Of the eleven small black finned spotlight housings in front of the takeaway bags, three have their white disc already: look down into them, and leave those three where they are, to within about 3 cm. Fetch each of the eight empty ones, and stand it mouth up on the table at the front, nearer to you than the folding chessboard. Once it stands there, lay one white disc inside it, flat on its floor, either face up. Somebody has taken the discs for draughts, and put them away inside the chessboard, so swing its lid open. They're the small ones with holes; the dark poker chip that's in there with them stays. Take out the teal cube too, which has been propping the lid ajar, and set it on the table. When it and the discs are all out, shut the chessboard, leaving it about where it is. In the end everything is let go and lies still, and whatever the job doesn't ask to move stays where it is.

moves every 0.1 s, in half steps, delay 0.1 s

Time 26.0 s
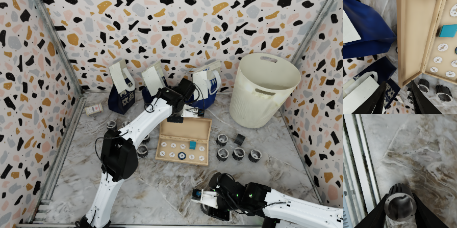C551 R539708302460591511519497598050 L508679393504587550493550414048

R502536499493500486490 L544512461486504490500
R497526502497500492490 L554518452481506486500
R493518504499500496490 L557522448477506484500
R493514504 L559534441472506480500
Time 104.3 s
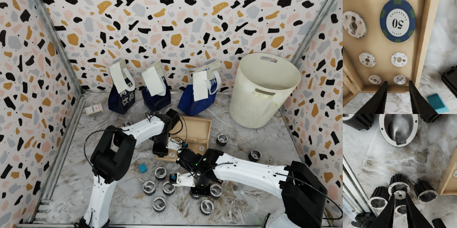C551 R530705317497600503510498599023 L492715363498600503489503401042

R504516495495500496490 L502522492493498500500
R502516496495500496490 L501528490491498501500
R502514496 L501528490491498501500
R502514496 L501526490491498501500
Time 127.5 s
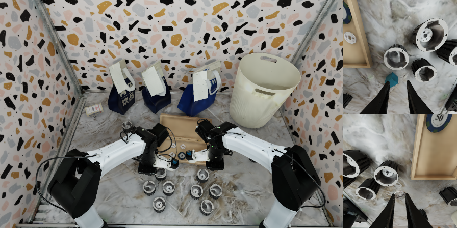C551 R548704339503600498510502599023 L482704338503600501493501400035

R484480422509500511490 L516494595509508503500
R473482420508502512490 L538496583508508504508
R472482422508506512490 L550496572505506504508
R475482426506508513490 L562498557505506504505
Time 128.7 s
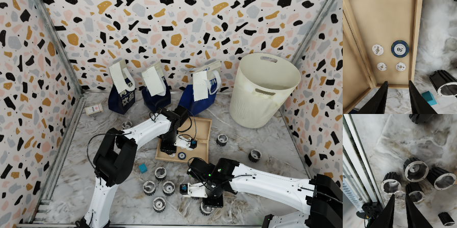C551 R540703307498600501507499600023 L502707362503600505488506401042

R491504479506508508490 L519526518
R489498488507508510490 L519518518
R492492496507506510490 L516512513
R496488501507506510490 L511510509506500501500
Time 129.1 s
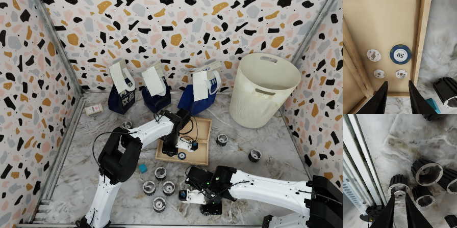C551 R539706302499600501509499600023 L504712363502600504489504401042

R498486504506504508490 L508512504
R498486504506502508490 L504516499501498504500
R498486504506502508490 L501522494
R499486503506502508490 L501520494
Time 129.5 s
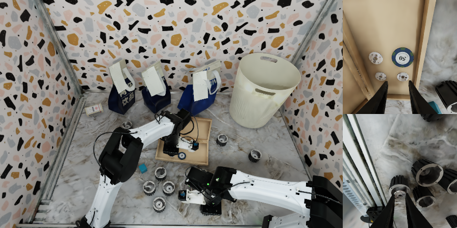C551 R539706302498600501510499600023 L505713363503600505489506401042

R499488503504502507490 L501516497
R501494502 L502512499
L503510501
L502510499
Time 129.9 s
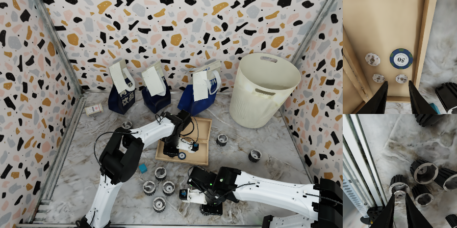C551 R538704302495600503511498599023 L505714363503600505489505401042

L502510499
L500508500
L498504501
hold
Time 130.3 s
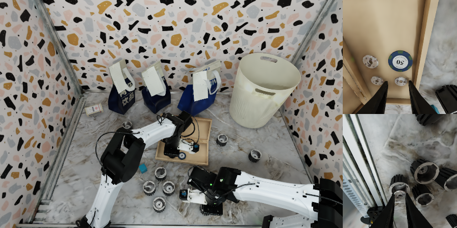C551 R539704302495600503511498599023 L505715362501600505489505401042

hold
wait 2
R503508501498500497490 L497500495497502502500
R506514498496500493490 L493500490495502503500
R506520498494500492490 L493500490495502503500
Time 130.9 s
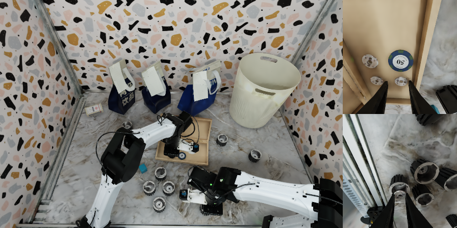C551 R539704302495600503511498599023 L504716362500600505489505401042

R506526498495500489490 L494500492
R504522499496500491490 L497506492495502503500
R503514501498500494490 L497514492495502503500
R501508502 L496522493493502504500
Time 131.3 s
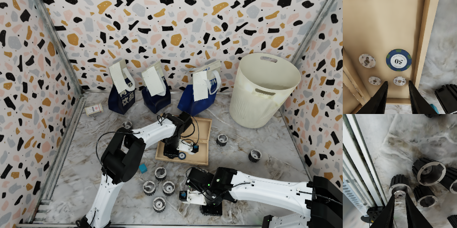C551 R539707302499600501511499599023 L504716362499600503489503401042

R500506500 L494524492493502504500
R500506500 L496522491493502504500
R500506500 L497522492493502504500
R500506500 L497522492493502504500
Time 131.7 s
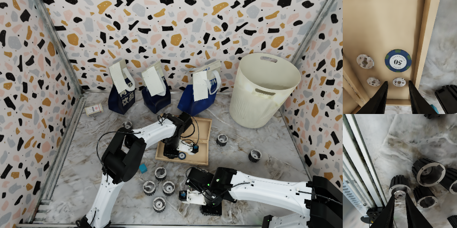C551 R539707302498600501511499599023 L504716362499600503489503401042

R500504500 L496522493493502504500
L497522492495502503500
L496522491495502503500
R500500500500500500514 L497522492495502503473
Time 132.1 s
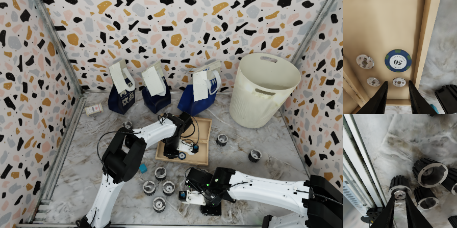C551 R539707302499600500511500599023 L504716362499600503489503401042

R500500500500500500512 L496522493495502503473
R500500500500500500508 L496522493495500503485
L495522496497500502492
L495522496497500502492
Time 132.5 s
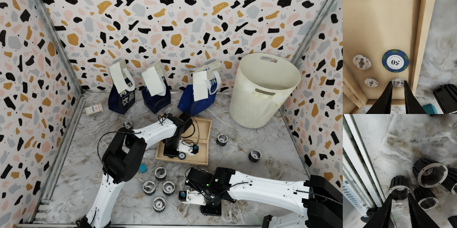C551 R539707302499600500511500599035 L504716361498600502489501401023

L496520498497500502492
R509478521 L496478498
R517456539 L496436501
R525456560 L486410500499500498490
R530466571 L473392496
R530482552 L465410487
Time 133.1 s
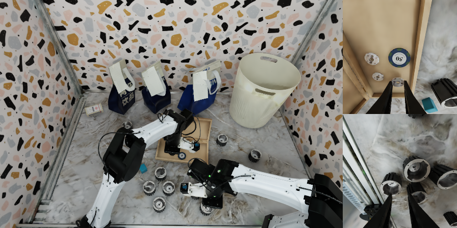C551 R542703310498600501515499599034 L504711361497600501489500401023

R532490551499492498500 L448422484502500496490
R528492560499492498500 L431434483506500494490
R532492577498492501500 L417450476506500494490
R533492582498492501500 L416460479507502493490
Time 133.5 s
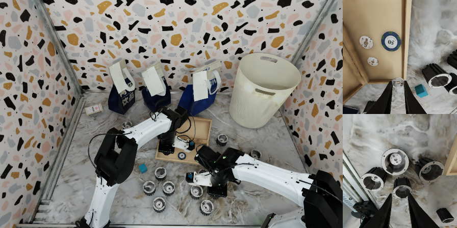C551 R546703318500600501516499599034 L496705358496600499491498400023

R530492581499490503500 L424466483509504492490
R524492580501488502500 L428470483509506492490
R512492583499488503500 L442470471509506489490
R502492585501488504500 L453470459511506488490
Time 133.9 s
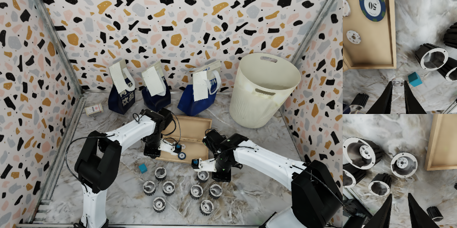C551 R552704332500600500516500599034 L483704353496600498492498400023

R482492584501490504508 L494472448511506488490
R467492577501492504508 L532472447511506488490
R449492568499492503505 L563474453508504487490
R441494556497494502500 L577480449507502488490
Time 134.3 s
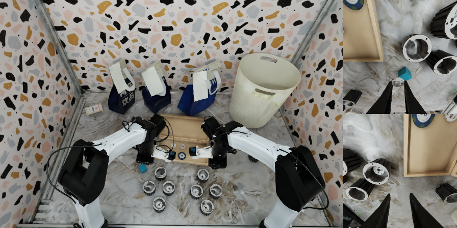C551 R549704346499600502514498599042 L480703345498600501490501401023

R435494546495494503500 L570492453505498489490
R430496539494494502500 L560506457505494489490
R428496536494496502500 L538500474505494489490
R431496537494500502500 L522492490505494489490
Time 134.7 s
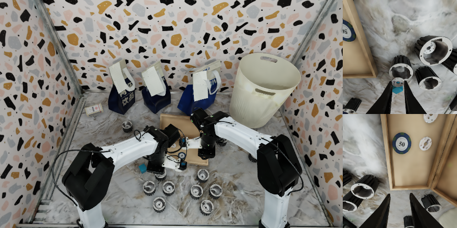C551 R538704357499600503511497599042 L490706337499600502486502401023

R432496535492502503500 L511484502503494491490
R435496536491502501500 L508482502503496491490
R436502533491502501500 L504482499502496492490
R441506527491500501500 L504482499502498492490
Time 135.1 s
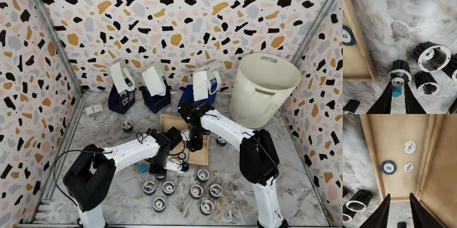C551 R526704366497600504511496599042 L492706336500600503488503401023

R461508509490500499500 L504482499502498492490
R474518501490500499500 L503484498501500494490
R484524494490500499500 L502492499
R483528497491500501500
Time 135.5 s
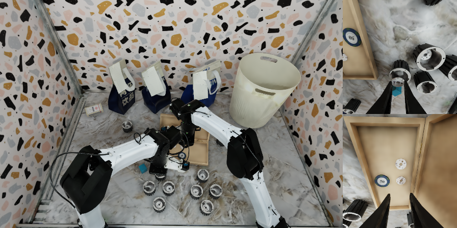C551 R519707371497600503511497599042 L493704336503600504489505401023

R483526499493500500500
R483520499494500502500
R486514497
R491514494494500502500
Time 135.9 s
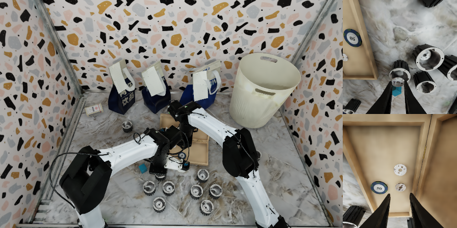C551 R518712371499600501511499599042 L493704336503600504489504401023

R491516494494500502500
R491520494494500502500
R492520496494500502500
R491512497
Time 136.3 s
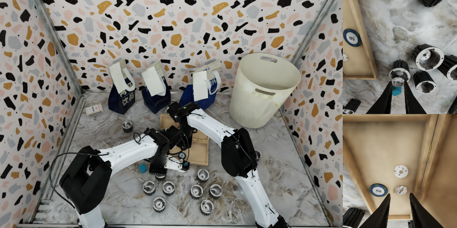C551 R518713371500600500511500599042 L493704336503600504489504401023

R491506497
R491504497
R491502497
R491502497
R491502497
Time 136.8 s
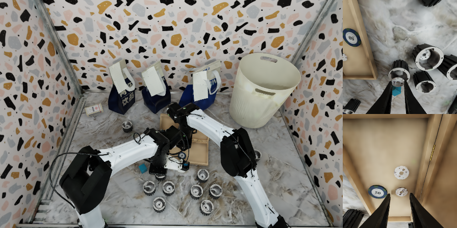C551 R518715371500600500511500599042 L493704336503600504489504401023

R491502497
R492500498
R494498499
hold
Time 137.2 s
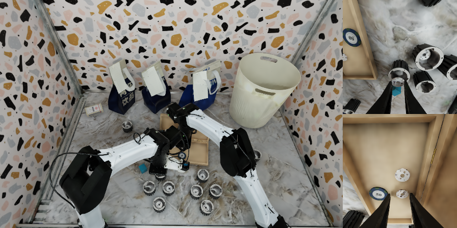C551 R517715371498600499511502599042 L493704336503600504489504401023

hold
R503500498
R503500498
R503500498
R503500498
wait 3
R503500505503500498500 L500498500
R505500511507500496500 L503498501
R505500511507500496500
R505500511505500497500
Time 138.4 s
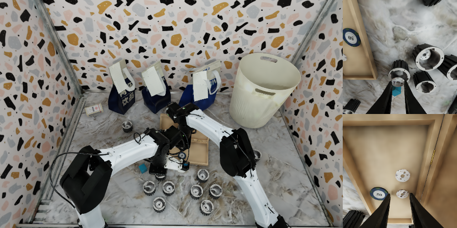C551 R517715371499600499511502599042 L493704336503600504489504401023

R504508509 L496508498499500503490
R503516508 L493518497497500507490
R504524507502500496500 L493524497496500508490
R506530506499500496500 L493526497496500508490
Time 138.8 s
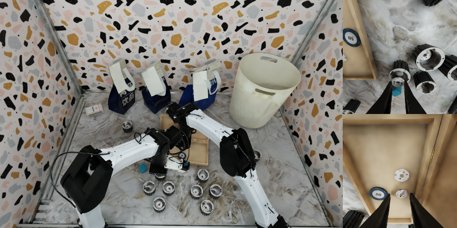C551 R517715371499600499511501599042 L493705336502600503489503401023

R507528503 L494516499
R505520504 L497508499
R506518506 L498504501
R506518506 L498504501
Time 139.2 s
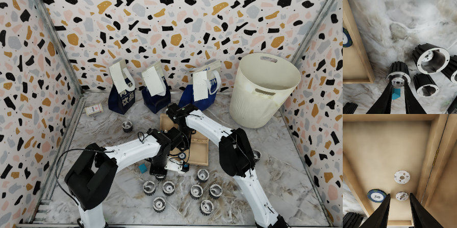C551 R517716371499600498511502599042 L492707336500600501489501401023

R506518506
R506518506 L498504501
R505518504501500494473
R505518504501500494473
R507518503499500496485
R506518501499500496492
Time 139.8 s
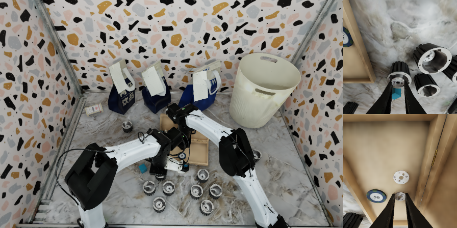C551 R517716371500600499511501599023 L492707336500600502489502401023

R506516501499500496492
R506516501501500497492 L498502497
R504486502 L498502497498500501514
R504456502 L498502497498500501511
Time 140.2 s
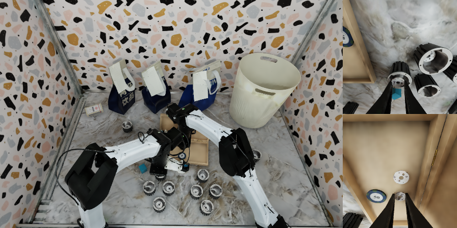C551 R517716371500600499511501599023 L492708336500600502489502401025

R502428503 L498502497498500501508
R503430501
R520422487501500502490
R541424471
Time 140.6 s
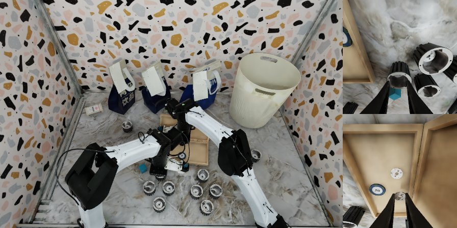C551 R516710373500600500511500599023 L492708336499600502489501401034

R540426473
R547418473508500504490 L482476509
R559430470510500508490 L466454521500498500500
R554446476510500508490 L468452521
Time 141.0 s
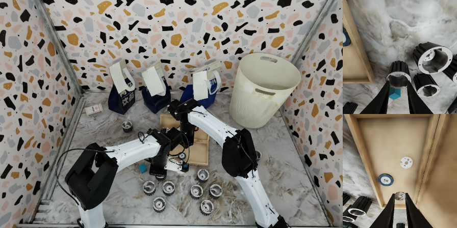C551 R522707367504600495511504599023 L491708336498600500489500401034

R549452487515500512490 L457456533
R547458488518500512490 L446466538504502495500
R560462472515498512490 L436472548506504494500
R562456473518498512490 L430476554506504494500
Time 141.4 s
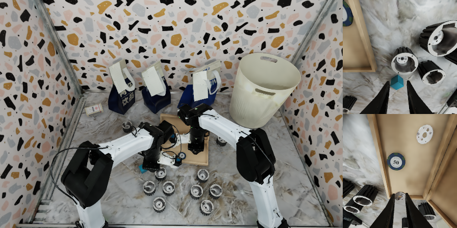C551 R532706359505600494512506599023 L482705341497600498492498400034

R560456475519498514490 L451478559506508494500
R560460472518498512490 L467480570506510494500
R562466471517496511490 L511482574506510494508
R564468470517496511490 L542492570501510494508
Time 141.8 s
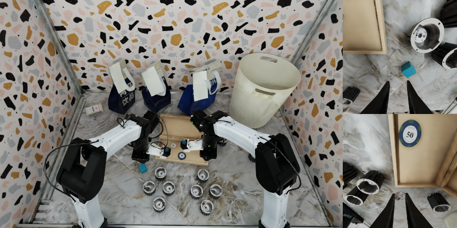C551 R543705351503600496513504599023 L473704351498600500493500400036

R560470465517496511490 L567496554499508496505
R557470460517496511490 L581494542498508494500
R541472449516496509490 L587490533498506494500
R528474441514496510490 L587490533498500494500
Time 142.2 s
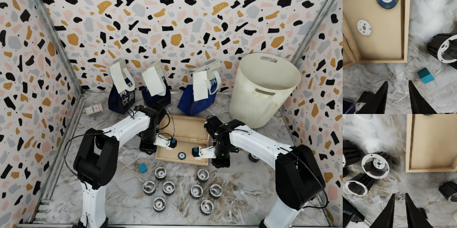C551 R555704341501600498513502599023 L483705362499600501488501401042

R508478432513496508490 L583492534497498495500
R490480427513496508490 L582494532497496495500
R470480426511496509490 L579502529494496494500
R468482435511502509490 L572506522494496494500
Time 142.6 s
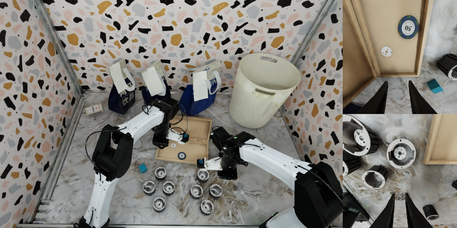C551 R555703328500600500508500600023 L496705370500600502488502401042

R476484456510506508490 L554506509492496496500
R481494467508508509490 L537516502493496497500
R483500475508508509490 L528520498495496496500
R486504476508506509490 L526524499497498495500
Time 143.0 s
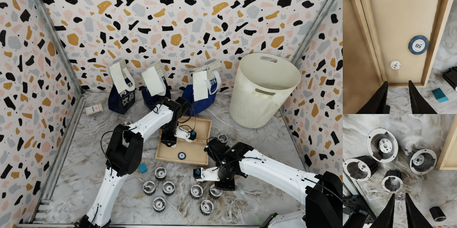C551 R552703321499600501508499600023 L501708372500600500488500401042

R482500481508504509490 L527522501
R483496489511504509490 L529518504500498493500
R486490497510504508490 L527514504501498494500
R492486503510504508490 L524514503501498494500
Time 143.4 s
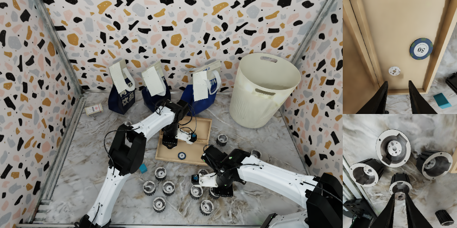C551 R551706317499600501509499600023 L502712372499600498489498401042

R494484506508502509490 L522514504
R496484505508502509490 L519514504499500496500
R496484505508502509490 L517516501
R496484505508502509490 L517512501
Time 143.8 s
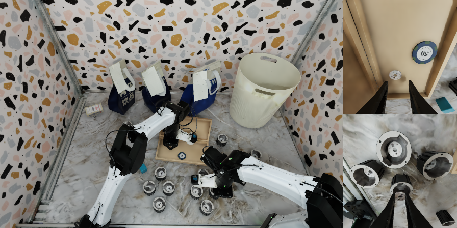C551 R550706317499600502510498599023 L503714372499600498489498401042

R496486505507500507490 L517504501
R498494504 L518498502501500494500
L518496502501500494500
L518496502501500494500
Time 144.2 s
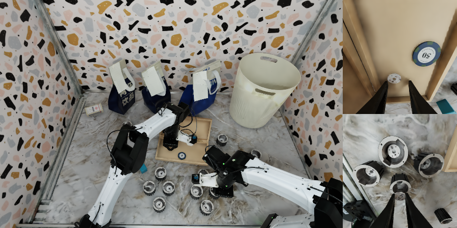C551 R550704317496600505511496599023 L503716372498600497489497401042

L518496502501500494500
L517496501501500494500
L513498501
L507498500
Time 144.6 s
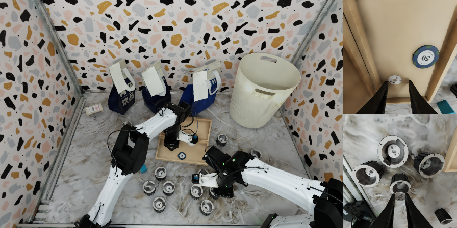C551 R550704317496600505511496599023 L504716372500600498489498401042

hold
hold
hold
hold
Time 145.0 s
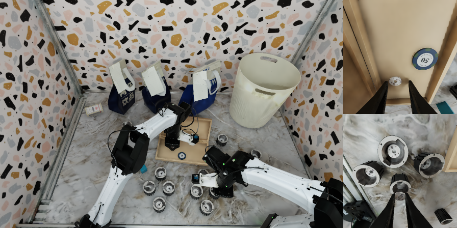C551 R550704317496600505511496599023 L505716372501600498489498401042

L500498507502498499500
L500498514506498498500
L500498514506498498500
L498500511
R497506502499500498490 L496508505501500502500
R493514504 L495516503
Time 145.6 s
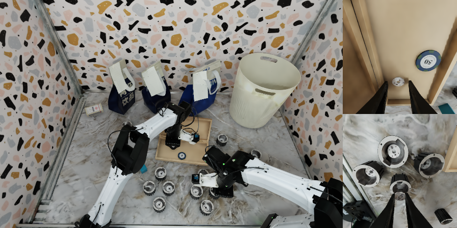C551 R550704317496600505511496599023 L506715374502600500489500401042

R493520504496500498490 L491522501498500504500
R495524503494500494490 L492528498496500505500
R498520501494500494490 L489522498496500505500
R497514499 L489520498496500505500
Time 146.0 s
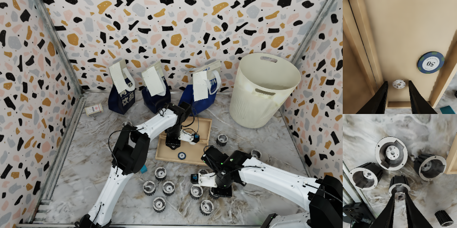C551 R549706318497600504511497599023 L506717374502600500489500401042

R498508501 L489520498496500505500
R498506501 L489520498496500505500
R499506498 L489520498496500505500
R499506498 L491520497496500505500
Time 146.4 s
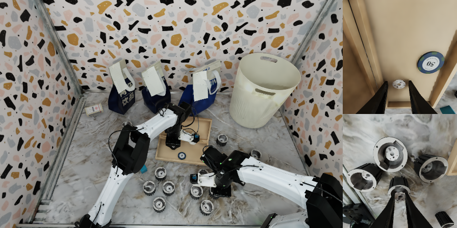C551 R549707318497600504511497599023 L506717374502600500489500401042

R500504500 L491520497496500505473
L491518497496500505473
L491520497498500504485
L491520497496500505492
